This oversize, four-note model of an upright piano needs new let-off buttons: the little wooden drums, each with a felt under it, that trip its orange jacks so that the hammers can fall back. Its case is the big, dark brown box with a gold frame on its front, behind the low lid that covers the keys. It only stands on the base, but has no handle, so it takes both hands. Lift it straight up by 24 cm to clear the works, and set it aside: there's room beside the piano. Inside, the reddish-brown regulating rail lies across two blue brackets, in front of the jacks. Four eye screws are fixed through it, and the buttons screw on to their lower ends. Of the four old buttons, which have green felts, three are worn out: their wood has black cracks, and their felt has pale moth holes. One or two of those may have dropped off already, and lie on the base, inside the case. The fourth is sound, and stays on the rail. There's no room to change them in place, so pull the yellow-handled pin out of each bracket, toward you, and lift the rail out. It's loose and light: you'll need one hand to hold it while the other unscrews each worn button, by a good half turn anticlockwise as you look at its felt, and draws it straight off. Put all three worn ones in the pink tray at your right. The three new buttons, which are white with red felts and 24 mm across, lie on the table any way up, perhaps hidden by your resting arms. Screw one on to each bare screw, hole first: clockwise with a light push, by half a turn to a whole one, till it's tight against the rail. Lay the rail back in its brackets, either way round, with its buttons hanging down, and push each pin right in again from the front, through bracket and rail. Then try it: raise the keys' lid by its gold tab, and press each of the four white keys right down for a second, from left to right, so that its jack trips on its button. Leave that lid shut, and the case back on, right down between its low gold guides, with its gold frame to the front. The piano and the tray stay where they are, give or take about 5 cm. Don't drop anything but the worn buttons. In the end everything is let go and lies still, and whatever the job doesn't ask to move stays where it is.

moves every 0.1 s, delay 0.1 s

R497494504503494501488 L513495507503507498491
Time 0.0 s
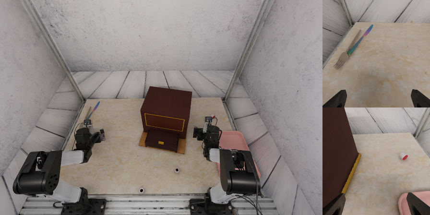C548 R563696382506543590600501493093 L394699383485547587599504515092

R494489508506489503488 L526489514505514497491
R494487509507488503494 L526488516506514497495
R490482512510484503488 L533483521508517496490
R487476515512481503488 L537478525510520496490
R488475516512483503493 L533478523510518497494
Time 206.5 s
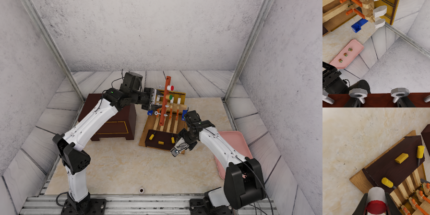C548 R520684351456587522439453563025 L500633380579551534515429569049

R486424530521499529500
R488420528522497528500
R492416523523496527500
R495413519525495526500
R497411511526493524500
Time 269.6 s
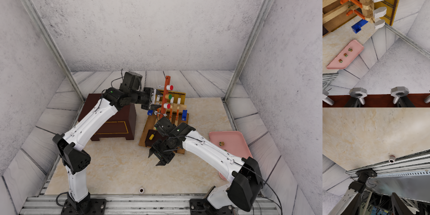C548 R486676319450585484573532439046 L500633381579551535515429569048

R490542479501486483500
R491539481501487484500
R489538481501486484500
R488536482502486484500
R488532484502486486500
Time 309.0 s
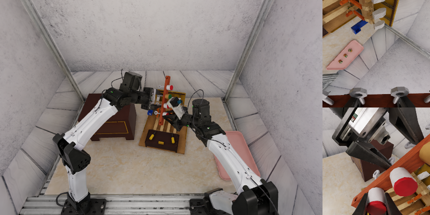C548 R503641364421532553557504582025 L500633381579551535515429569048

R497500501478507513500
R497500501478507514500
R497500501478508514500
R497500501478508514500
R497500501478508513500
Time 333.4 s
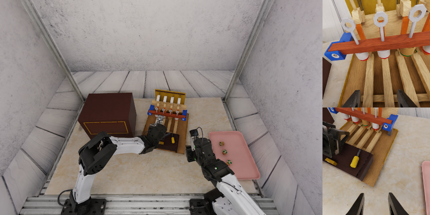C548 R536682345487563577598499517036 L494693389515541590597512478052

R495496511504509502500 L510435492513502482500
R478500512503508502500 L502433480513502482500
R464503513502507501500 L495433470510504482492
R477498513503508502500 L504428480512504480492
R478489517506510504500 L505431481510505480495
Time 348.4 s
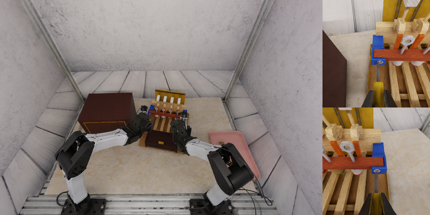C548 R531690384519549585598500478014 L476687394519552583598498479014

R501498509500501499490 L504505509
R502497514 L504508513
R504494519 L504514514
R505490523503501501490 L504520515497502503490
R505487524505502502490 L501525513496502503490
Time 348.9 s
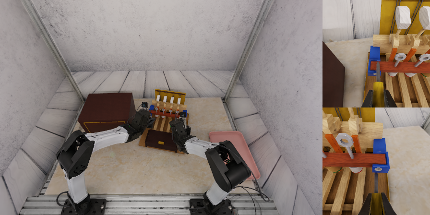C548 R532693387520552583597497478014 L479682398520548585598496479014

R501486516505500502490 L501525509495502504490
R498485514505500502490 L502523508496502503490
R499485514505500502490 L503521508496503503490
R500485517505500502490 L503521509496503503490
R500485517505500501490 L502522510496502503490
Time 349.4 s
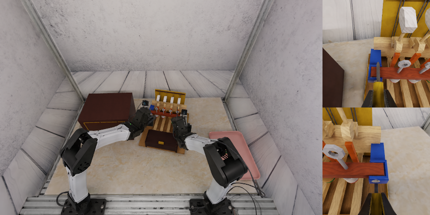C548 R533693390520553583597498478014 L479683401520549585598496479014

R500485516505500501490 L502523509496502503490
R499485513505500502490 L502524505496502504490
R499485510505501502490 L501524503496503504490
R499485509505501502490 L501523501496503504490
R499485508505501502490 L501522501496502503490
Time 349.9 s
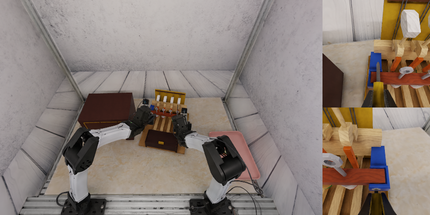C548 R533693392520553583598497478014 L479683403520549585598496479014

R499485508505501502490 L501523501496502503490
R499485508505501502490 L501523501496502503490
R499485508505501502490 L500520501496502503490
R499485508506501502490 L500514500497501502490
R499485507506501502490 L499514499497501502490
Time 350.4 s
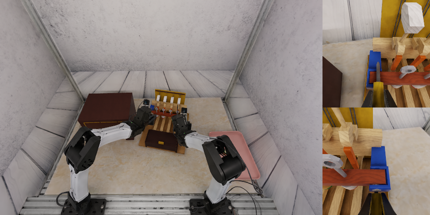C548 R533693392520553582598497478014 L480685404520549585598497478014

R499485507506501502490 L499514498497501502490
R499486507506501502490 L498513497496501502490
R499486507506501502490 L497513496496500502490
R499486506505501502490 L497513496496500502490
R499487506505501502490 L497512496496500502490
R499487506505501502490 L498512496496500502490
R499487506505501501490 L497512496496500502490
R499487506505501501490 L497512496497500502490
R499487506505501501490 L498511497497500502490
R499487506505501501490 L498510497497500502490
R499488506505501501490 L498510497497500502490
R499488506505501501490 L498510497497500502490
R500488505505501501490 L498510497497500502490
R500488505505501501490 L498510497497500502490
R500488505505501501490 L498510497497500502490
R500488505505501501490 L498510497497500502490
R500488505505501502490 L498510497497500502490
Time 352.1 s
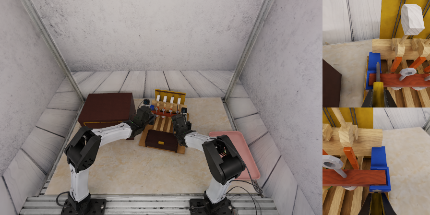C548 R533693392520553582598497478014 L480685404521549585597496478014

R499488505505501502490 L498510497497500502490
R499489505505501502490 L498510497497500502490
R499489505505501502490 L498510497497500502490
R499489505505501502490 L498510497497500502490
R499489505505501502490 L498510497497500502490
R499489505505501502490 L498509497497500502490
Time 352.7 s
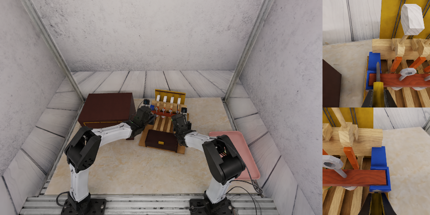C548 R533693392520554582598497478014 L480685404521549585597496478014

R497492493505500502490 L496504488497500502490
R495496481505500502490 L494498479497500502490
R493497468505501502490 L492494470497500502490
R492498456505501502490 L491490462497500503490
R491496450504500502490 L491489459
R491494449503500502490 L493486458
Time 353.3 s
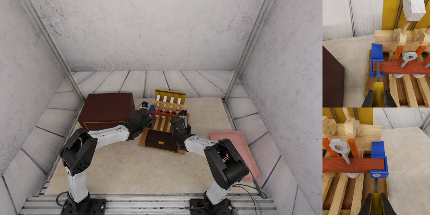C548 R530690384521550584597497478014 L477686397520552583597498477014

R493499447 L493487457
R498545434484498494490 L494486459503499498490
R503593443469496485490 L500463480510497493490
R507613455463494479490 L506443500516496489490
R510613466462494478490 L510437512518496487490
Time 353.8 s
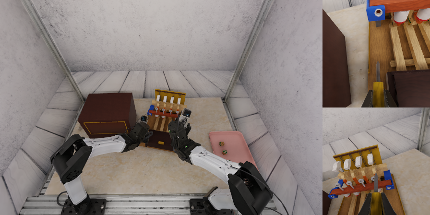C548 R525661376520522595594525475014 L471698379516566574597506474014

R509610468463492478490 L510441513517496487490
R507608469463491478490 L510443513517497488490
R507607469464491478490 L510443513517497488490
R506602470465491479490 L511446512516497488490
R506586472469492482490 L510456511513498490490
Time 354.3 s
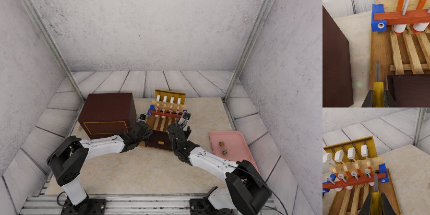C548 R526672374522531593595516473014 L472691380516560579597503477014

R507566482475493486490 L506471497509499492490
R508548493481494489490 L501486484505500495490
R509535497485496491490 L499496481502500498490
R511527503488498491490 L499508493
R510520507490498492490 L500516508
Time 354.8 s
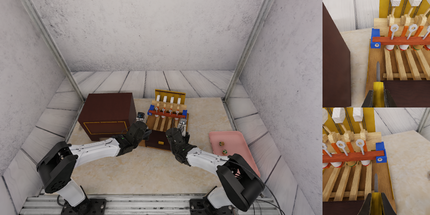C548 R526685373519543588597507476014 L474682377520551584597498478014

R509517505491498493490 L500519510
R508512507492498494490 L501521513
R506509508493498495490 L502518516
R506509509493498494490 L503513517
R506511504492498494490 L504511514
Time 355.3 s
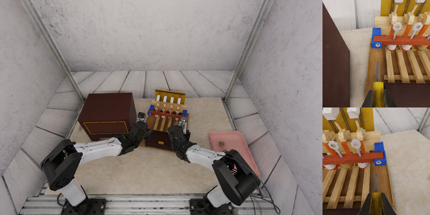C548 R528686378519544588597506476014 L474685381518551584598498480014

R506512499492498494490 L504511511498503501490
R505512496492498494490 L505512510498503501490
R506513496492499494490 L505512512498503501490
R506513496492499494490 L505513512498503501490
R506513495492499494490 L505513512497503502490
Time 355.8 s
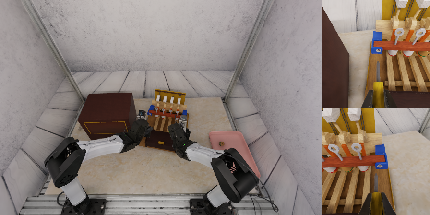C548 R528686379518544588597506477014 L475685384519550585598497480014

R506512495492499494490 L504513509497503502490
R505512494493499495490 L503513506497503502490
R504511494494500496490 L502514503497503502490
R503508495495500497490 L502515503497503502490
R502505497497500498490 L501515503497503502490
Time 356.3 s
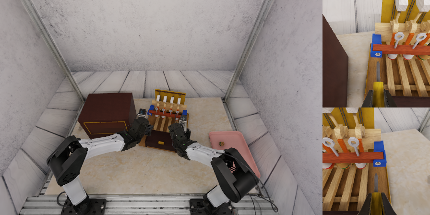C548 R529688378520548586597500478014 L475684386519549585598496480014

R501502499 L501515503497503502490
L501513502497502502490
L502508500
L502502500
hold
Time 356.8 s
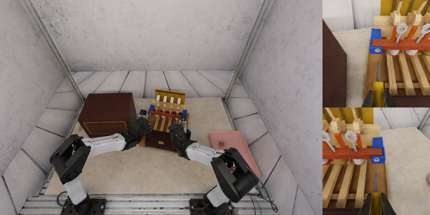C548 R529689378520549585597499478014 L475688387520552583598498478014

hold
hold
hold
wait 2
R498499500505500500490 L499502503498500501490
R497498500509500499490 L499504506497500501490
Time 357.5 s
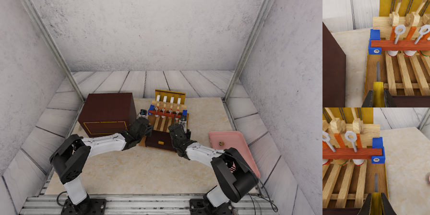C548 R529689378520548585597500478014 L476687387520552583597497478014

R498499501511500498490 L499505509496500501490
R500502500511500497490 L498507509495501501490
R501501503508500498490 L499507507496501502490
R501498505506500498490 L500507506497501502490
R502497506504501499490 L501506504498501501490
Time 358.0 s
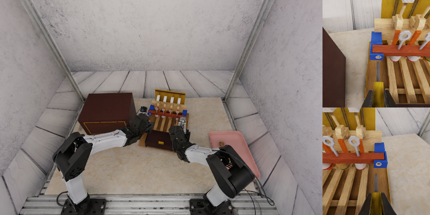C548 R528689380519539590598501479014 L476688391520554582598497478014

R504499506 L500505502
R504499507 L499504500
R504498508 L499503500
R501496507 L499503499
R499497504 L499503499
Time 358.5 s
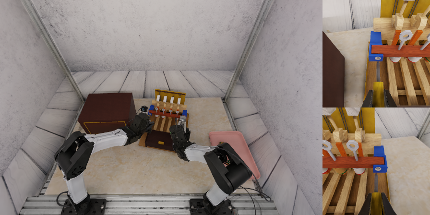C548 R530689383521538590597499478014 L476688392520555581597497478014

R498498502 L499502499
L499502500
L499502500
hold
hold
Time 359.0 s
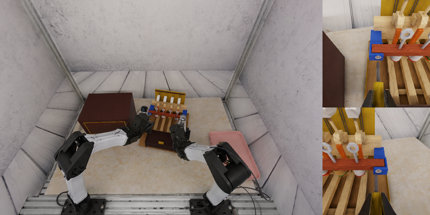C548 R529689383521538590598500478014 L476689392520555581597497477014

hold
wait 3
R501500500 L500500501
R503500500 L501500503
R503500501 L501499504
R505500501 L501498505
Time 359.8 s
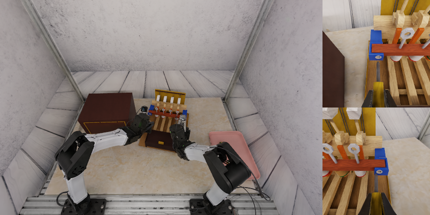C548 R529689383520537591598500478014 L476689392520556581597497477014

R505499504 L501499507
R504499506 L501499508
R504499511 L502500512
R503500515 L502501514
R502500516 L502502515
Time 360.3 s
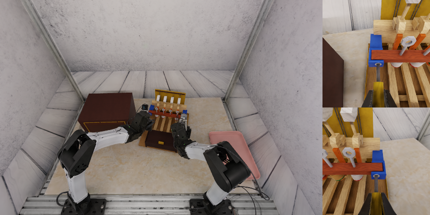C548 R531688386521537590597500477014 L477688397520555581597497478014

R502500514 L502502513
R501500511 L502502510
R500500507 L500502506
R500500507 L500502505
R500500507 L501502506
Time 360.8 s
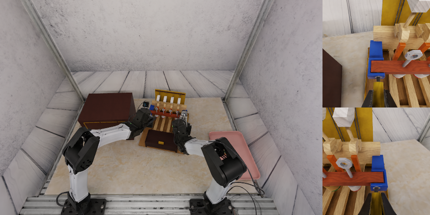C548 R532689391521537590597500477014 L478689401521555581597497477014

R501500509 L501502508
R500500509 L501502509
R500500507 L500503505
R500500505 L500502504
R500500505 L500503504
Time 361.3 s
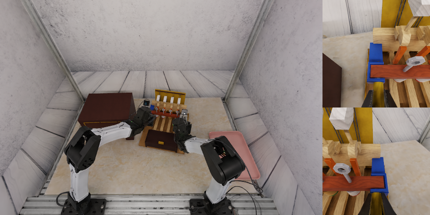C548 R533688393521537590597499477014 L479688403520556581597497477014

R500500505 L500503504
R500499505 L500503504
R500499505 L500503504
R500500505 L500502504
R500500504 L500502504
R500500504 L500502503
R500500504 L500502503
R500499504 L500502503
R500500504 L500502503
R500500504 L500502503
R500499504 L500502503
R500500504500499501523 L500502503500500500523
R500499504500499501523 L500502503500500500523
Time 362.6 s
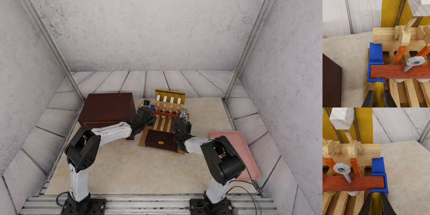C548 R533689393521538590597499478018 L479689403520556580597498477017

R500500503500500501518 L499502503500500500518
R503500501 L500497498
R504500501 L503492497
R504500501 L502493496
R501493489 L499484485
R499486477 L496474475
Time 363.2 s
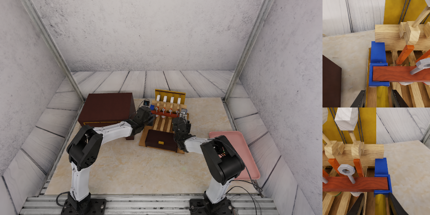C548 R532688394519538591598500480036 L478691404519557580597498478035

R499485475 L494474474
R495487466497502500500 L493479466502501499493
R491498459493502500500 L489493460502502500493
R490509453489503499500 L486506455501502501500
R489513450487503499500 L488506456503504500491
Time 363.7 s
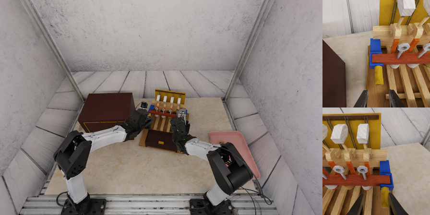C548 R525680386515538591598503482036 L475686391523556579596498473029

R491516449486505499500 L490501459506504498492
R492517449485505498500 L490499459507505498495
R498513461489506498500 L494495472507504498500
R497508463490506499500 L491496474506507498492
R495505462492506499500 L487499473506509498492
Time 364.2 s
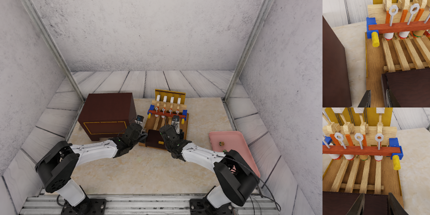C548 R517685372514551585598502483036 L471689376529553580594499466018

R489504457491505499500 L482506464505513498494
R484505458495506499505 L483505466504516498494
R484508462497507498505 L484503471504518497495
R486511467499507496500 L485501477504518497500
R497512476500507495500 L492500483503515497500
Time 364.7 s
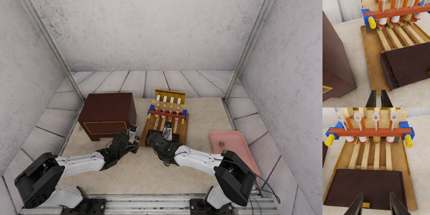C548 R503687359511558581599504484040 L461693364543550575587499451006

R501509481502507495506 L495501484502514498495
R501505486505507495506 L497501485502513498495
R497504487505505495500 L494503485501511499500
R498503488505505495500 L495503486501510499500
R502501490505505495500 L496502488501509499500
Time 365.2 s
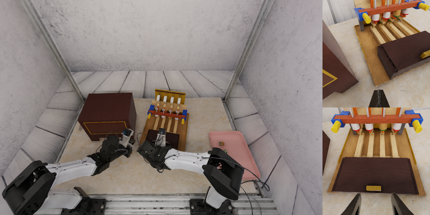C548 R497691355513557581598504481045 L458694359553548570580498441000

R504500492505504495500 L496503489501507499500
R505500492505504495500 L497503490501506499500
R505500492505503494500 L497503490501506499500
R503500492505503494500 L496502491501506499500
R504499492504503494500 L496502491500505499500
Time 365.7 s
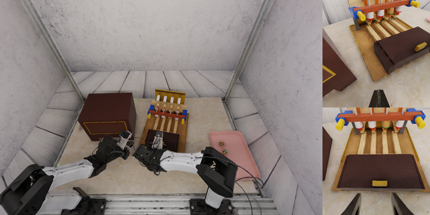C548 R494692353514555582598504480045 L456695357557548567576498435000

R507498493504503495500 L498501493500504499500
R510497495503503495500 L499501494500503499500
R512497495503502494500 L499503495
R512498495503502494500 L498503495
R512498495503502494500 L498502496
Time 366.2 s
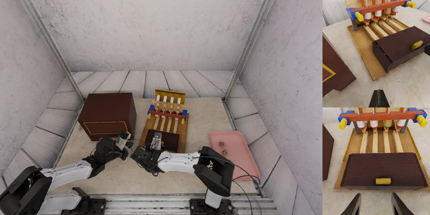C548 R493692353515554583598505479045 L456694356560547565574498433000

R512498495503502494500 L498502496
R511498496502502494500 L499501497
R509499496502501495500
R507500498501501497500
R504501498
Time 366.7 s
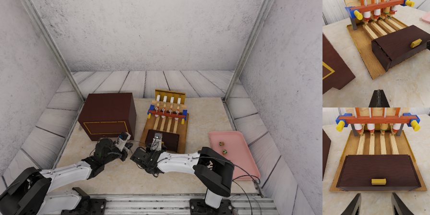C548 R495691352519551584598500478045 L456695355560547565574498433000

R503501499
hold
hold
hold
R499498500
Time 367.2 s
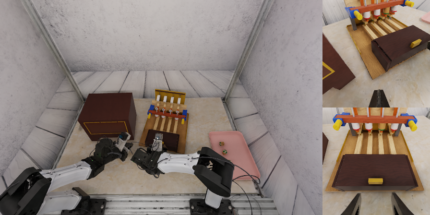C548 R496692352520551584597499477045 L456695355560547565574498433000

hold
hold
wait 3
R500511511499499501500
R501521522498499501500
R501525527
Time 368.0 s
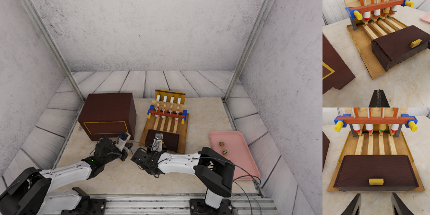C548 R496692353519551584597501478045 L456695355560547565574498433000

R500526530497499501500
R495520519497497501500
R493513510498496501500
R493509504498497500500
R495509503498498500500
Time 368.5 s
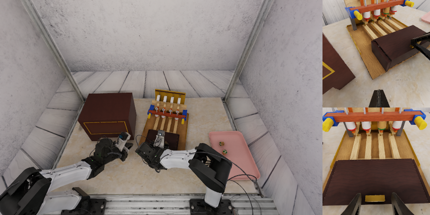C548 R498697360519551584597502477046 L456695355560547565574498433000

R497509502498498499495
R497509502498498499495
R498508501498499499490
R499506500498499499490
R500503500499500500490
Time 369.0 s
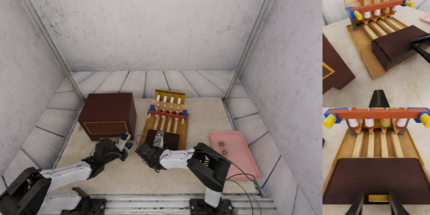C548 R497699360518552583598500478034 L456695355560547565574498433000

R498502500499499501490
R497501501499500501490
R497501501500500501490
R497501500500499501495
R497501500500499501495
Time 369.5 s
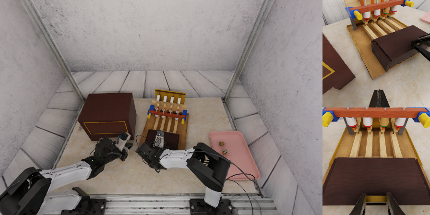C548 R498699360519552583598500478030 L456695355560547565574498433000

R498498502496500502495
R498495502493499503505
R498488503486499504500
R499481505480499505500
R499475508475498507500
